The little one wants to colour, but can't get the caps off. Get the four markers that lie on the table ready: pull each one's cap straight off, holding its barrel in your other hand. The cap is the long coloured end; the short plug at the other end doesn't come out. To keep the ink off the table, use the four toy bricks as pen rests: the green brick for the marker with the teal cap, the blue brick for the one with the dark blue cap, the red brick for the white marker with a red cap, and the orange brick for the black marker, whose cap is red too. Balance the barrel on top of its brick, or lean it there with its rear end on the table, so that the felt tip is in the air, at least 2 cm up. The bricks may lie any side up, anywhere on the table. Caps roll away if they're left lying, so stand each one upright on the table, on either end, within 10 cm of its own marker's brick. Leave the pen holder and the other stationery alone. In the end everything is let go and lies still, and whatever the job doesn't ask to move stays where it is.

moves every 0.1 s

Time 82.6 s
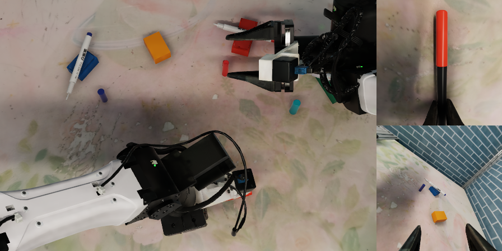C571 R509685338401513505496439579055 L495718286521598505521500402010

L494478500
L486471509499501500490
L481467519500503497490
L468462536501507494490
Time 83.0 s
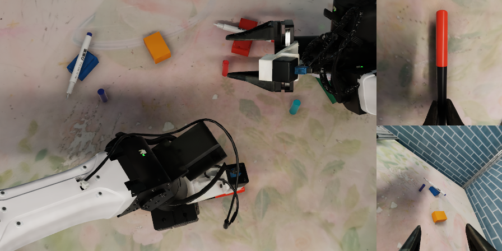C571 R509685338401513505496439579055 L490712288520598503520499402010

L459460547501510492490
L456459555501515490490
L459459557501519488490
L472463561500523487490
